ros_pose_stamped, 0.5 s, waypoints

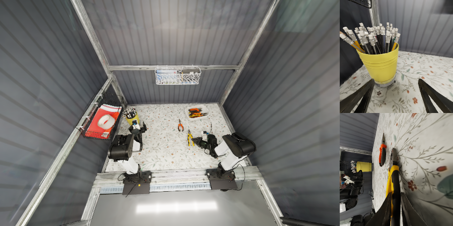R 271 -151 23, 60 65 -47, -11 -52 -85, 17. L 401 344 117, 96 21 -16, 22 -97 4, 89. Camera -119 76 884, 64 -2 -77, -4 -100 0
right_pose: {position: {x: 0.2713, y: -0.1515, z: 0.0229}, orientation: {x: -0.834, y: 0.200, z: -0.249, w: 0.449}}
right_gripper: {position: 0.0166}
left_pose: {position: {x: 0.4010, y: 0.3438, z: 0.1172}, orientation: {x: -0.754, y: -0.096, z: -0.647, w: 0.059}}
left_gripper: {position: 0.0888}

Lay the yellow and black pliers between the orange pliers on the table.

right_pose: {position: {x: 0.2718, y: -0.1513, z: 0.0235}, orientation: {x: -0.833, y: 0.199, z: -0.250, w: 0.451}}
right_gripper: {position: 0.0321}
left_pose: {position: {x: 0.4010, y: 0.3437, z: 0.1174}, orientation: {x: -0.754, y: -0.096, z: -0.647, w: 0.059}}
